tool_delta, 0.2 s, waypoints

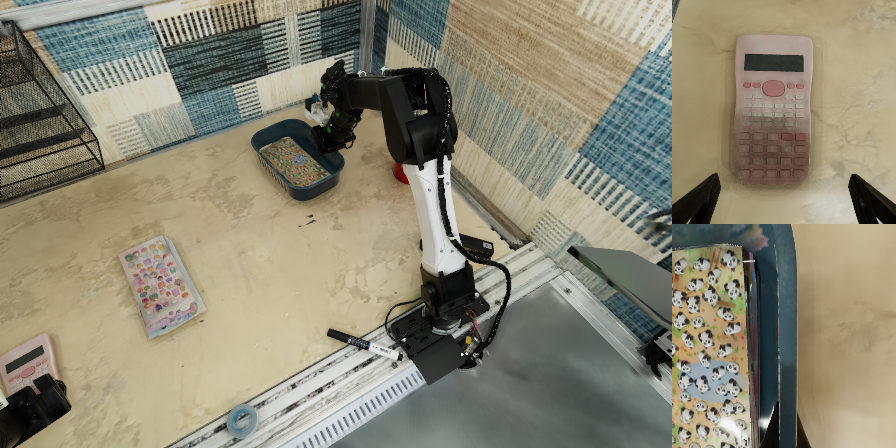R -36 673 718, -36 91 20, 79 19 59, 4. L -493 642 102, -32 82 47, 80 -3 60, 91. Camera 701, 0 81 58, 100 0 0

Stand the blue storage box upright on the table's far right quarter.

R507506509500504499496 L503495500503502502501
